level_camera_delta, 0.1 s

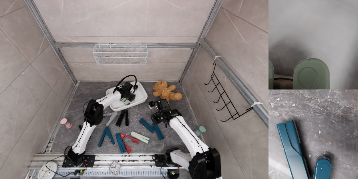R 154 756 365, -23 90 36, 87 3 49, 30. L -10 835 612, 37 84 41, 73 1 -68, 31. Camera 884, 1 76 65, 100 -1 0

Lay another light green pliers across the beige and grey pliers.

R500500500500500500499 L500499499499501499485
